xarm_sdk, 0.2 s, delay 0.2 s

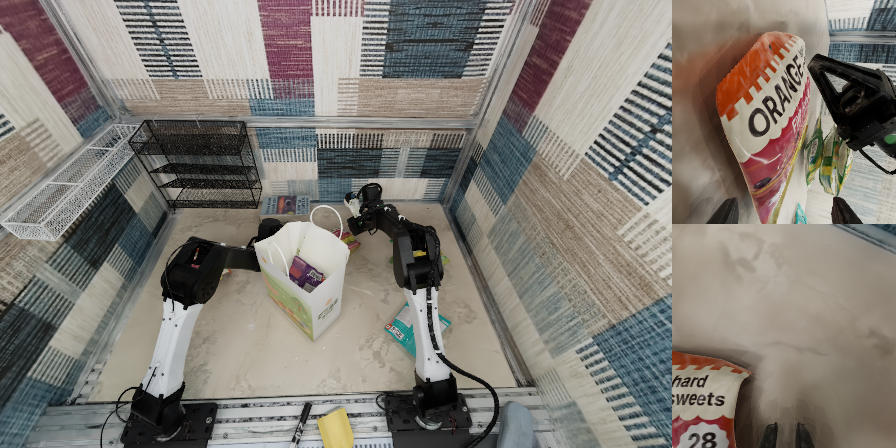R 592 -171 34, 52 32 -79, 50 -87 -2, 10. L 493 -31 46, 33 -89 -32, 12 -30 95, 51. Camera -109 -69 807, 68 -3 -73, -4 -100 1
right.set_servo_cartesian([592.5, -170.9, 34.2, -178.5, -37.5, 28.8])
right.set_gripper_position(94)
left.set_servo_cartesian([492.9, -30.7, 46.5, 108.8, 0.3, 20.4])
left.set_gripper_position(470)

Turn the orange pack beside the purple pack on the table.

right.set_servo_cartesian([593.1, -173.1, 16.8, -179.7, -36.3, 29.6])
right.set_gripper_position(89)
left.set_servo_cartesian([495.1, -34.3, 34.2, 108.9, 0.4, 21.0])
left.set_gripper_position(478)
